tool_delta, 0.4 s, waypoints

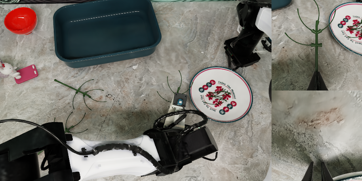R 318 701 445, 1 100 -4, 35 -5 -93, 16. L 96 665 235, 15 69 71, 97 1 -22, 4. Camera 716, -1 89 45, 100 1 0

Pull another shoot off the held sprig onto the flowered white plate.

R460506441504501487501 L500500500500500500496
